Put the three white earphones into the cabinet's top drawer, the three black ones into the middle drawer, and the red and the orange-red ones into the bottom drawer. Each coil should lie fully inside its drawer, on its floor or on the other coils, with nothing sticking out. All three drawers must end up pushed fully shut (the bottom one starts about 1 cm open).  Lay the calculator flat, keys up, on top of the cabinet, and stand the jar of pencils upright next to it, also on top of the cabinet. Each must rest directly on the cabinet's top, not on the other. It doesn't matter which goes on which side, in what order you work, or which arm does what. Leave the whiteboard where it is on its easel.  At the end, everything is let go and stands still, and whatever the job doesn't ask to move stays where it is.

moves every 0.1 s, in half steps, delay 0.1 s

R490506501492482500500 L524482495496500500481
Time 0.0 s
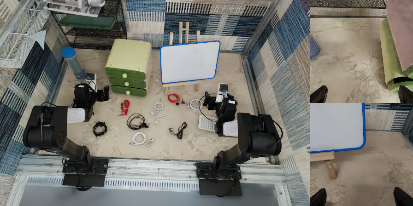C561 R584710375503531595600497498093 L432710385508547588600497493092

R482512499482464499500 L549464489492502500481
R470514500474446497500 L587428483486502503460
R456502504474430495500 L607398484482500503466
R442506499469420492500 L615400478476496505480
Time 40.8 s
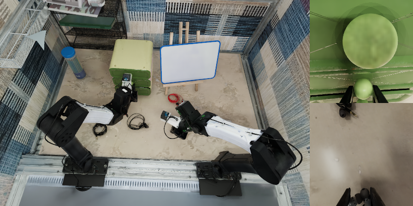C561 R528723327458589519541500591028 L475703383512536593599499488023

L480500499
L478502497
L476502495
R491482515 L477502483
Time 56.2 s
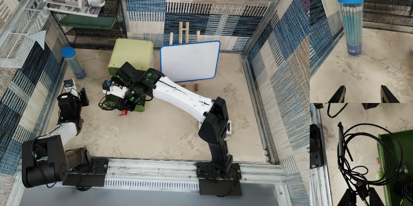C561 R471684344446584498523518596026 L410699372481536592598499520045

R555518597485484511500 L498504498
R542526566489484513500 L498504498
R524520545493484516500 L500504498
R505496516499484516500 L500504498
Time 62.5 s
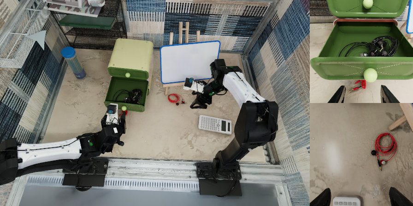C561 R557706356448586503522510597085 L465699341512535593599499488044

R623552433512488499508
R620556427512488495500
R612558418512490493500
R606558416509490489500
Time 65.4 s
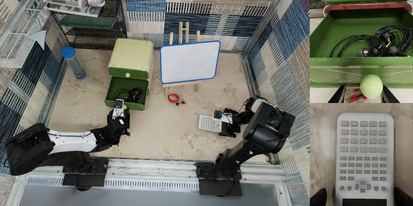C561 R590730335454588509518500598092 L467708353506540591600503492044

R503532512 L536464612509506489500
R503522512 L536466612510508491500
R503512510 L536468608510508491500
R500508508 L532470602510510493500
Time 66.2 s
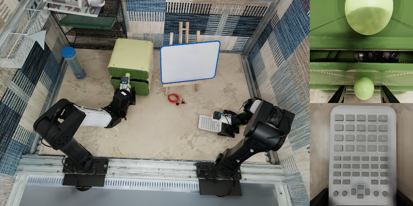C561 R590732336454588510519500598080 L473704380509538592600500490044

R500508506500500500484 L510486530506502498500
R500508506500500500484 L507486520506502498500
R500508506500500500492 L505488512
R500508506500500500492 L505490512
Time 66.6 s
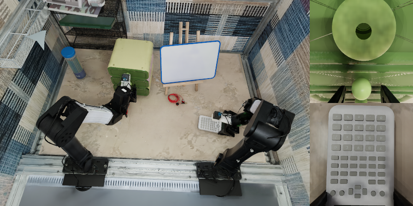C561 R590732336454588510520500598078 L474704383510538592599500489044

R500490506500500500492 L499488488
R500474506 L496488466
R485444515502508502490 L489496437486500501500
R467414524502516506490 L479504417468500504500
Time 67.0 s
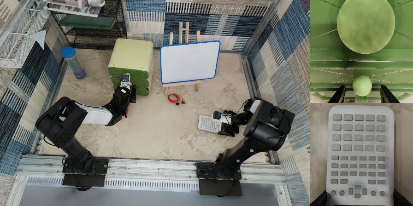C561 R589731336454588509520500598078 L473704379511539592599500489044

R430386544507534516490 L473518413446498505506
R401370559509552526490 L463552410427498512506
R377366567510564536490 L461582408411498517511
R370366571512572539490 L459596402403500517508
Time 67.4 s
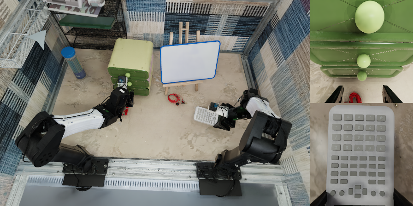C561 R577716342453586520534496594078 L471703369511559580599498488053

R370370577514578541490 L455594402409500517506
R372372583518580541490 L455586408417498515500
R377378589520582541490 L468568428441500511500
R387378596524586535490 L479546447462500506500
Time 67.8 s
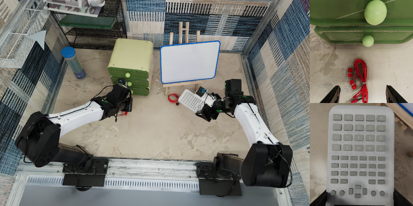C561 R557702349450578536557498582078 L467712360507583556599500488059

R392374606530590532490 L486522467478498503500
R394360618538592530490 L491512480488496503500
R395342634548592529490 L491506488492496502500
R395336640552592527490 L492504492494496502500
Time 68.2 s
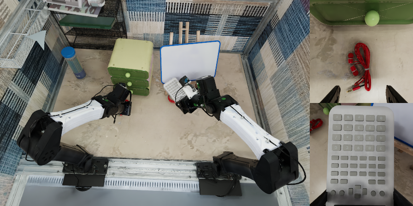C561 R532691358460573556581499558078 L465716355506589546599500487059

R395340636552588527490 L494502496
R397342630553584525490
R399348626551578523490
R400354622549572521490
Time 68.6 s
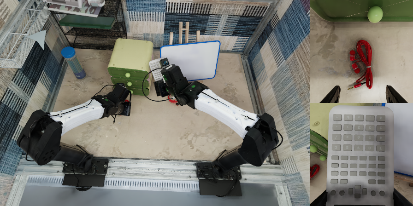C561 R510677374479562576595495531078 L465716355505589545599501489059

R408370615543562520490
R418386607537554514490
R443410585527542511490
R464426568520532507490
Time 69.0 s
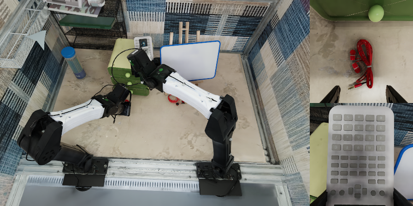C561 R490665392493549587600497509078 L464717355504590544599501489059

R496444536516522505490
R513452517514516503490
R520458507512514503490
R517454509514512507490
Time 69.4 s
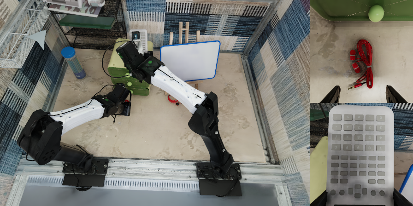C561 R488665395498549587600495505078 L464717355504590544599501489059

R513450509517512509490
R509446512517512511490
R507448512517510511490
R503454510515506509490
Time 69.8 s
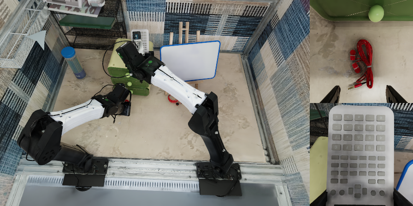C561 R489663395501548588600496502078 L464717355504590544599501489059

R500478506508504506490
R500492502
R498496500
hold
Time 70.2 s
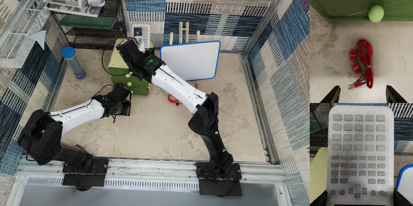C561 R489659397502543590600498499078 L464717355504590544599501489059

hold
hold
R492510506500498500505 L501520514
R485522513 L502540530502502500500
R481534517 L502556532
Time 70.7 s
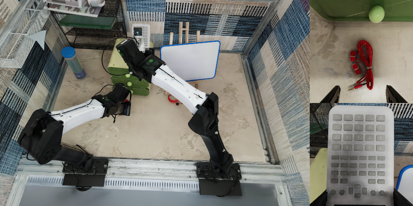C561 R489658397502542591600500499078 L464719357503590544599501490059

R477548521 L506562528
R481554519 L507554512502506496500
R489554515 L506546502502506496500
R495550510 L504538496500506496500
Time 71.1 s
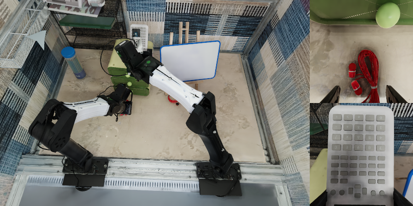C561 R486662399501541591600501499078 L464727361503589545599501490059

R499552510496498496500 L504534496
R501548510496498496500 L502528492
R503540512 L499522488
R503538512 L499516486498502500495
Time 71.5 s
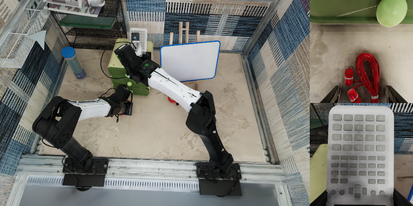C561 R485666400501541591600501499078 L465730362505589546599500489059

R505544512494498496500 L499514486498502500495
R505552510492498494500 L497514482496502502490
R505558510492496492500 L497512484496502502490
R505564510492496492500 L499506488496502500490
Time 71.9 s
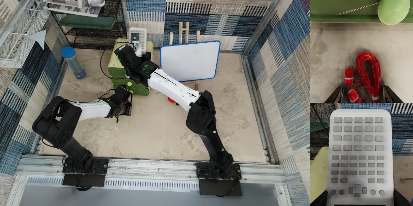C561 R484667401501539592600503498078 L465730362505588546599500489046

R507570510489496491500 L499506488496502500490
R508564506487496491500 L499504488496502500490
R508560502485496489500 L499504488496502500493
R508558500485496489500 L499504490494502500493
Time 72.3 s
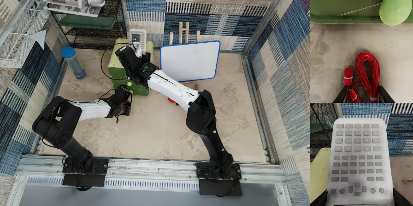C561 R484668402500537593600504498078 L464730362504588547599501489036

R508558500485496489500 L499504490494502500495
R508558500485496489514 L497490484494502500495
R508558500485496489508 L497476478494502500505
R506550500487496491511 L486446465
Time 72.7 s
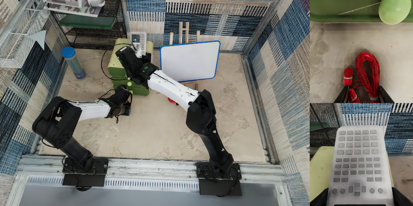C561 R485670402501539592600503498085 L464730361505589546599501489035

R502530500492496494500 L478420457500498500500
R498504492496498496500 L431408480506488500500
R497486488 L388416500508478502500
R499472484 L345448528506472504500
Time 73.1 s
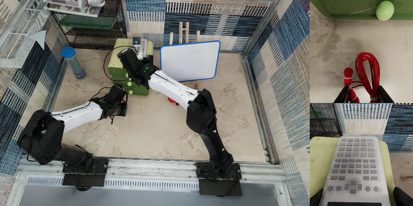C561 R486674402501543591600500499092 L457717357505588547600498493034

R501460480 L332472543506476506500
R498448466 L345492555506484506500
R498436456 L361498562510490503500
R487432437506504504500 L395498562512496503500
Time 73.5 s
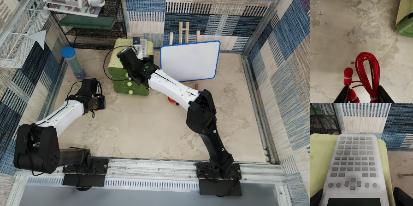C561 R486674400502545589600497500092 L431716361495588546599500511034

R484426423508508504500 L419492562516500503500
R466442398514516505495 L459476556518504503500
R458458382516522507495 L479464553520506503500
R460510388516522507490 L493462546518504505500
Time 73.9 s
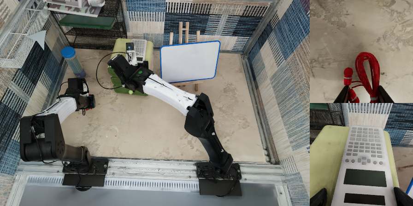C561 R479672386503545589600496498088 L419720365494589545599500514034

R467558406514522505490 L492464540516502505500
R483616443510520501490 L492468534514500503500
R490644466510518501490 L492468534514500503500
R487652487512516503490 L492472531512500503500
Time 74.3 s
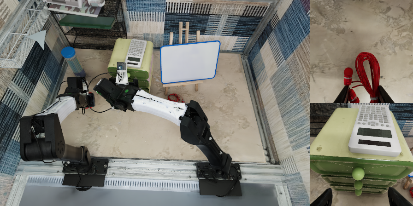C561 R474687372508544590600495493073 L419718367494587548599500512034

R480646493516512507490 L493482518508500504500
R474630497521510511490 L494494506
R476620499523508511490 L496500500
R478588501523506513490
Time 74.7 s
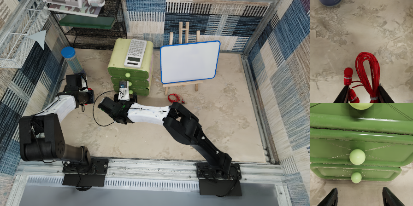C561 R473715371512542590599493490058 L418715370494585552599500512034

R480562503521506511490
R484520503519506509490
R486492501516504507490
R490478499514504505493
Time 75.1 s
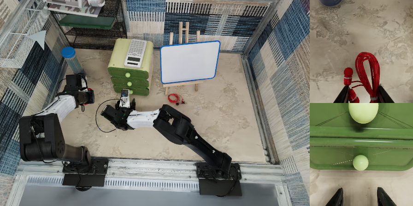C561 R471725372512539591599497489045 L418715370494585552599500512034

R492478496512504501500
R496482494510502499500
R498484494508502498500
R496486494508502498500
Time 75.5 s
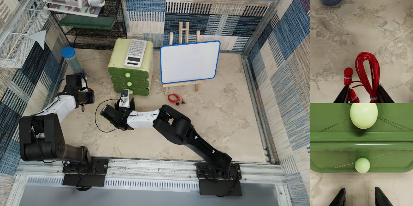C561 R470724372511536593599500488041 L418715370494585552599500512034

R500492496
R500494500
hold
hold
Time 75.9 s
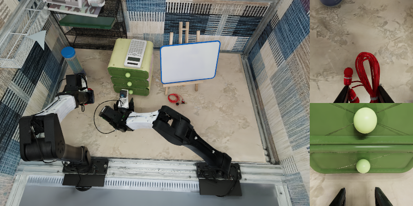C561 R470723372513533593599499487041 L418715370493585552599500512034

hold
hold
R503504520
R506508538
R509510550498502502500
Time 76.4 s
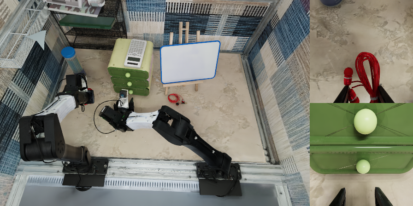C561 R470722372512533594599499487041 L418715370493585552599500512034

R509510556
R505506548
R498504538496496504500
R493504522496496504495
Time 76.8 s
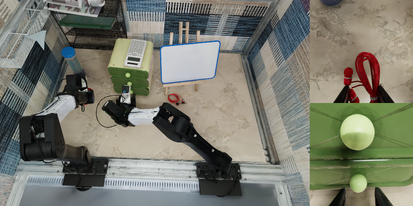C561 R474723380516532593599498484041 L418715370493585552599500512034

R489506513496494504495
R488506507496494504494
R492506506496496504494
R492508506496496502494
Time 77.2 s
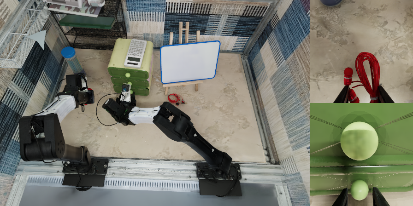C561 R473723381515532593599498484032 L418716370493585552599500512034

R494508506496496502494
R494508504496496502494
R496504504496498502494
R496504502498498502494
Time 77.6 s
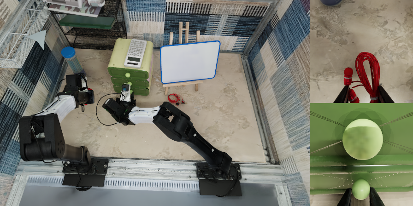C561 R473724382515533593599498485024 L418716370493585552599500512034

R494502500498498502494
R494502496498498502495
R494502496498498502495
R494502496498498502507
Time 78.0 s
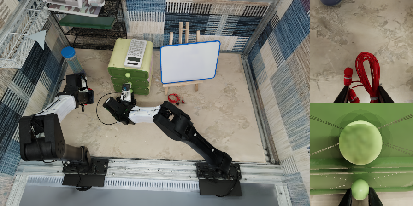C561 R473723382515533593599498485023 L418716370493585552599500512034

R496502498
R496502498
R496502498
R496502498
R496502498
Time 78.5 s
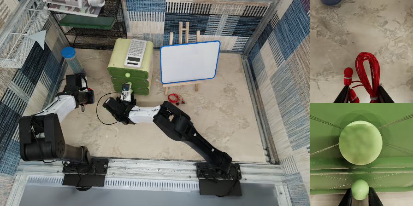C561 R473724382515533593599498485023 L418716370493585552599500512034

R496502498
R496502498
R495502484
R492502470
R489502437
R485504403
R483504379
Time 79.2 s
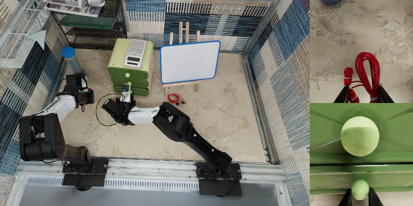C561 R471724377516532593599499484024 L418716370493585552599500512034

R487504367
R491504368494496498500
R499504376494498498500
R505502402494498498500
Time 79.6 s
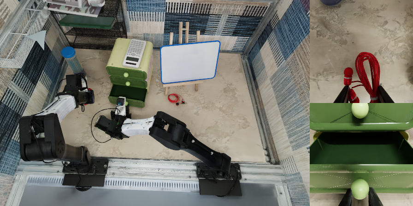C561 R467724358513531594599501486023 L418716370493585552599500512034

R508502423494500496500
R514500455496502496500
R517500479496504496500
R518502493500504494500
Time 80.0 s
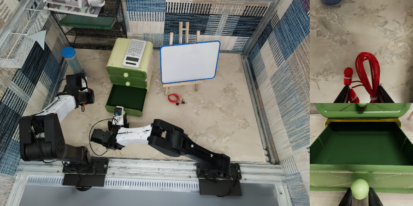C561 R465724348511535593599502488023 L418716370493585552599500512034

R518502501502504494500
R518502501504504492500
R518502501504504492500
R518500503504502492517
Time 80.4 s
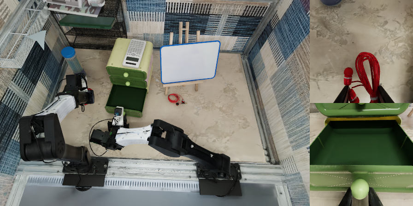C561 R465724348511536593599503487023 L418716370493585552599500512034

R518500503504502492517
R513490481504500492510
R509484481506500494500
R503482486506500496500
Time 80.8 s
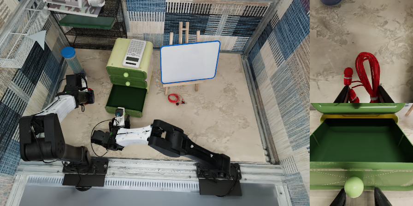C561 R467725346513537592599500486039 L418716370493585552599500512034

R500480492506500498500
R498480500506500500500
R496478504506500500500
R494478504508500500500
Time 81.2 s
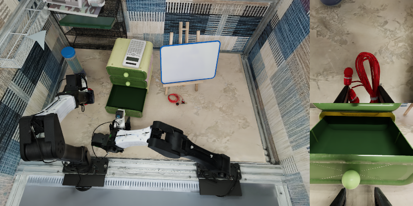C561 R468725345513537592599499486039 L418716370493585552599500512034

R494478504506500500500
R496482502506500500500
R498488502
R500494500
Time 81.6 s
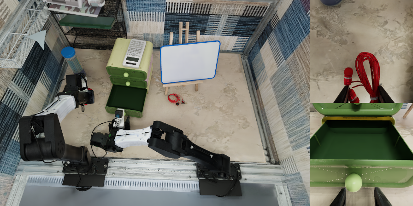C561 R467723345513535593599500486039 L418716370493585552599500512034

R500496500
hold
hold
hold
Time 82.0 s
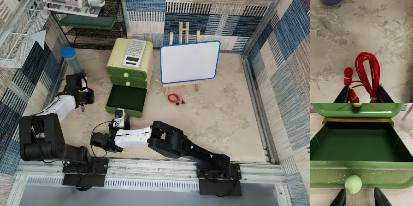C561 R467723346513534593599499486039 L418716370493585552599500512034

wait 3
R497494490494492502500
R495490482488484505500
R502476468480474505500
R500452462475466511500
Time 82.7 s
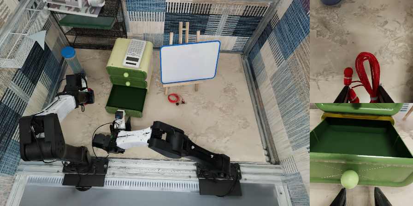C561 R470725343511536593599493491039 L418716370493585552599500512034

R524436465473456516500
R549438471473450516500
R575444484473444512495
R578444500473442512495
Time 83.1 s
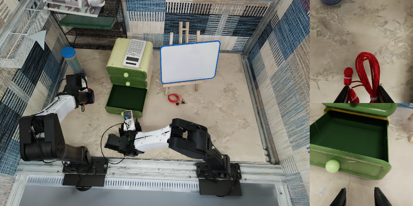C561 R483717337493548587599491513038 L418716370493585552599500512034

R579448524472438510494 L518482497496488498500
R578452536472434510495 L536464494492478496500
R571466546470428504500 L572438490488458495500
R567482548470422500500 L597420485486440493500
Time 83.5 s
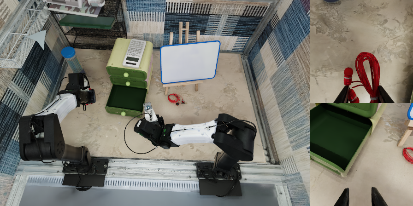C561 R504711344476561576594494534031 L423712370491587548598500518034

R557498551468414492500 L617430470483422491500
R557514547467404488500 L618452454481408491500
R550526541467398482500 L617490442480400493500
R542522544471396484500 L615508438484396499500
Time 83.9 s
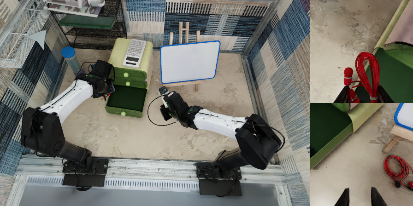C561 R522712358465576555580494559031 L449700370485590540589494546034

R533526546473396485500 L603522450492396504500
R536534540473398483500 L594530461501398510500
R529532524477410487500 L557534477505414512500
R523526511481424491500 L529534486507428516500
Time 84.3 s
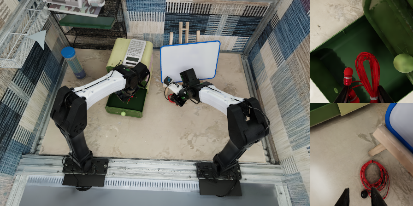C561 R532717373460587529551494586031 L472706368472592528562495578034

R505514488488446501500 L495516486505452514500
R493504476490464507500 L481502487503470514500
R487498475493478510500 L475492483501484512500
R485494485493488514500 L479490487499492512500
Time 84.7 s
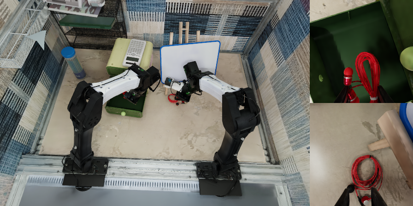C561 R535720372461591517532496595031 L473709368466591524546494589034

R484492493495492514500 L481492489499496512500
R482490495495494516500 L483492489499498512500
R484492497497496514500 L485496489497500510500
R486494497497498512500 L492498492496500506500
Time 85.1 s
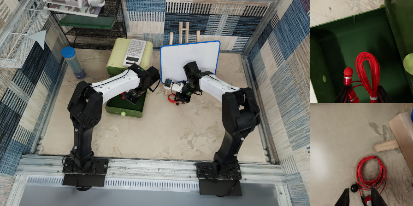C561 R533719371458590515529498596031 L471708367463590523544495590034

R492498498496500508500 L496500494
R496500500
L502504498
L502504498
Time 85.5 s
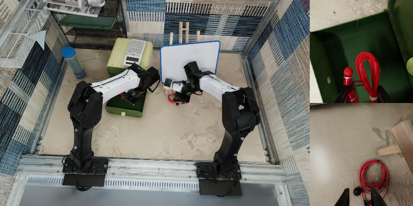C561 R532719371455588513528501596031 L470708366461589522544497590034

hold
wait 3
R490520509 L506518508504500500500
R483542513 L511536515508500498500
R481560513 L513554521512500495500
